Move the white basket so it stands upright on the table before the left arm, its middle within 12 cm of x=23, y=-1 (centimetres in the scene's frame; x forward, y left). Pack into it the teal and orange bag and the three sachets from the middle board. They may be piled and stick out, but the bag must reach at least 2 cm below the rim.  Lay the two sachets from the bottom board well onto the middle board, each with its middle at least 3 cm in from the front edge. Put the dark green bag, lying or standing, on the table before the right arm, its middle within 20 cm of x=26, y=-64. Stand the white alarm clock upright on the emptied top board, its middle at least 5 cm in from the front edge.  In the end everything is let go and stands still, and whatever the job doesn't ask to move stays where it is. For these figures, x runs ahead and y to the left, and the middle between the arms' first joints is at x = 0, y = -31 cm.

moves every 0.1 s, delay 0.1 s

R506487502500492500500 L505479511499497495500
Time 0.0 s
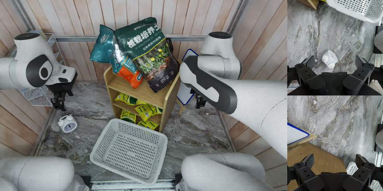C551 R564648361501600497504497400085e566562244 L414648358502600497499497400085e413562243

R513474505500484500500 L511458521499494490500
R517465505500482501500 L513444528498493487500
R516467505499482501500 L514448526497493487500
R514471504499482500500 L514452525497493487500
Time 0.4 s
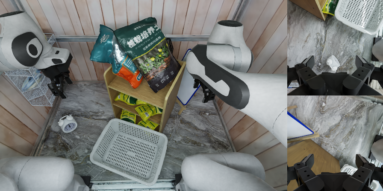C551 R569638363501600498526498403085e568562244 L418631366516599497508496400085e412559249

R515470505499482500500 L513450526497494487500
R515470506500481500500 L513448526497494487500
R515470506500481500500 L513449526498493487500
R513470507499482500500 L513449526498493487500
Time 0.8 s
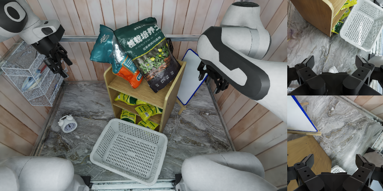C551 R575626365501600499552499414085e572562246 L424611377534594496516490402085e410556260

R513469507499482500500 L514449525498493487500
R513469508499482500500 L514450526497493487500
R512469507499482500500 L514450527497493487500
R511469508499482501500 L517451527496493487500
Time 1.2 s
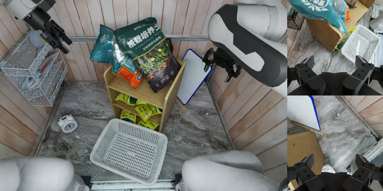C551 R580613368502600499573498432085e575560249 L429590388552586499525484404085e409554272

R511469510499482501500 L519451528495493487500
R511470509499482500500 L524458528494493489500
R510470509500481500500 L526464528493493490500
R508470509500481500500 L528474523492494492495
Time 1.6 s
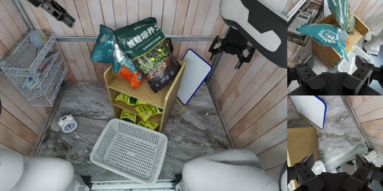C551 R584600372501600500589499454085e577559255 L438571399566575500532473409085e409554286

R509470510499482500500 L526481520491495494495
R508470511499482500500 L528491517490496496492
R507469511499482500500 L531496516489497497500
R508469509499482500500 L533504514488498498493
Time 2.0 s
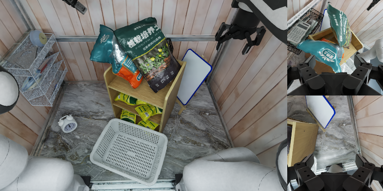C551 R587588376501600500598499481085e578557262 L450565407572569495535458416078e411556298

R508469509499482500500 L531508513488498499500
R508470511500482500500 L530512511488498500494
R507470511500482500500 L531513510489498500500
R504482506499490501500 L518507506494499500500
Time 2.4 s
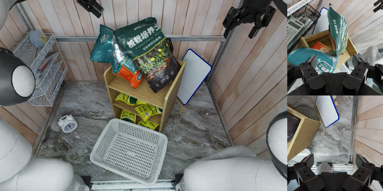C551 R590575380501600501600499508085e578555271 L463569412573567486537444426071e413559307

R504484506499491501500 L515505505495499500500
R504484507499488500500 L514505504493499500500
R505479507500489500500 L521508506492500500500
R502487503499494500500 L514507507496500500500
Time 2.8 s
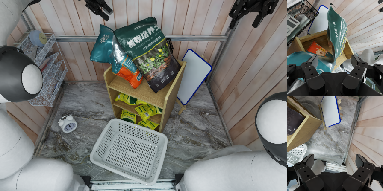C551 R591568382501600500597499524085e577555278 L470572413573566480539437433069e415561312

R501497501 L508502503497499500493
L506500501497499500493
L510504502496500500495
L510505504496500500500
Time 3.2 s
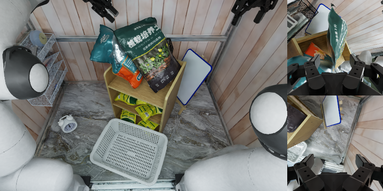C551 R592566383501600500596499527085e576554281 L474574415573565477539434436062e416563316

L507503503
L505501502498499500500
L506502502497499500500
L508503503
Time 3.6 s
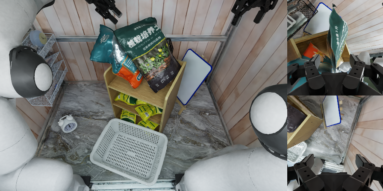C551 R592566383501600500596500527085e576554281 L477575416573564475540431439062e417564318

L505502502
L502500501
hold
hold
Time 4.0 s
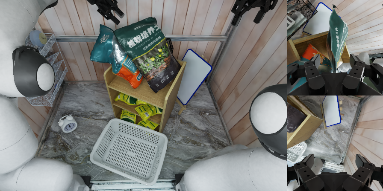C551 R592566383501600500596500527085e576554281 L479576416573564475540431440062e418565319

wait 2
L509509499
L518517499
L525523498
L523522497
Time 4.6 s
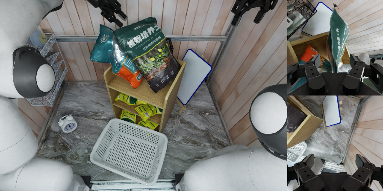C551 R592566383501600500596499527085e576554281 L484580416573563474539430440062e419564318

L515515497
L510511497
L505505498
L502503498
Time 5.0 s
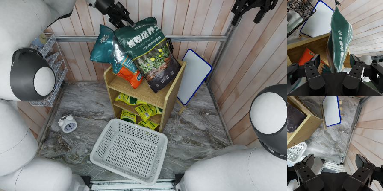C551 R592566383501600500596499527085e576554281 L490586415573563474540430440062e420563316

L500501499500500501466
L500502499500500501466
L501502499500500500460
L502502499500500500460
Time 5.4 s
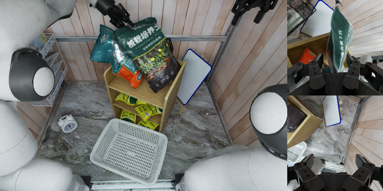C551 R592566383501600500596499527085e576554281 L490586415573563475540430441044e420563316

L502503500500500500460
L502504500500500501469
L502504500500500501471
L503505500500500501471
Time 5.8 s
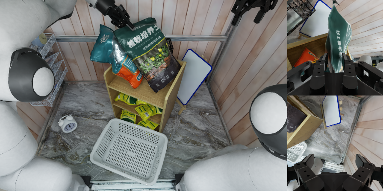C551 R592566383501600500596499527085e576554281 L490586415573563474540430441029e420563316

L503491500500500501471
L503478499
L501461493496497499490
L497454487493493498490
L495454481489490497473
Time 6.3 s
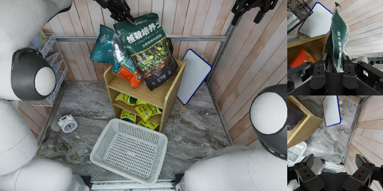C551 R592566383501600500596499527085e576554281 L491577413574563475542428445026e420563316

L497455477487488496474
L498454474486488495475
L498455475487487496475
L499473486492493497490
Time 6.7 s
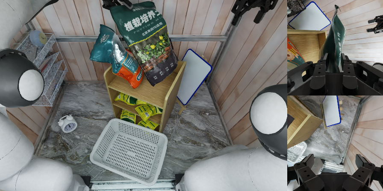C551 R592566383501600500596499527085e576554281 L489559405580556477547419466025e418560309

L501490496498498498490
L502502503
L502498502
L501493497
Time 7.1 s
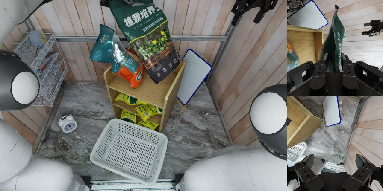C551 R592566383501600500596499527085e576554281 L489556403581554478548417472025e417558306

L501494498
L501498500
hold
hold
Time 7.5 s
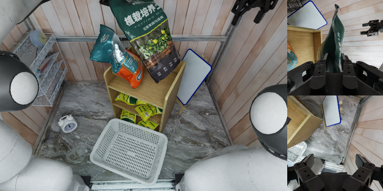C551 R592566383501600500596499527085e576554281 L489555402582553478547416472024e417558305

hold
hold
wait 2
L507501487500498498490
L513502474500496495490
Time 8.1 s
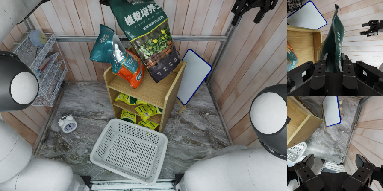C551 R592566383501600500596499527085e576554281 L489555402582553479547416472024e416558303

L518503463500494494490
L517505464500494494490
L515506470500494494490
L516506471501495494490
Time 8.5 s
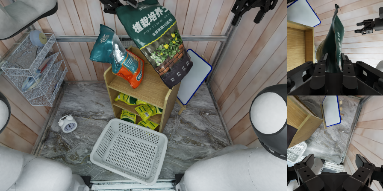C551 R592566383501600500596499527085e576554281 L495555389587546485542412476024e414554285

L516505469501495494490
L516505468501494495490
L515509470501494495490
L516512471501495496490
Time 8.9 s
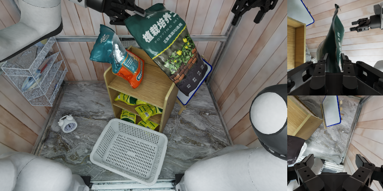C551 R592566383501600500596499527085e576554281 L502557376592539492537410479024e411554268

L517514472501495496490
L517515473502495496490
L516517474502495497490
L515519475502496498490
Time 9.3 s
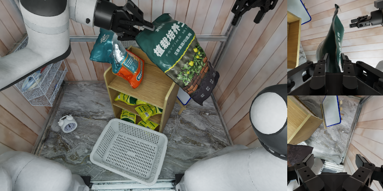C551 R592566383501600500596499527085e576554281 L509563365594535499534408481024e408557254

L515521478502496499490
L515521478502495498490
L515523479502496499490
L514523479503496499490
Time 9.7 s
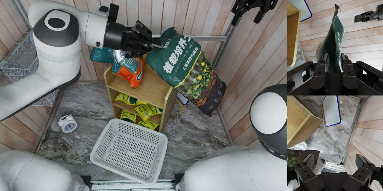C551 R592566383501600500596499527085e576554281 L515572355594533505534408482024e406561244

L514524481503496500490
L514524482503496500490
L514525482503497500490
L514524484503497500490
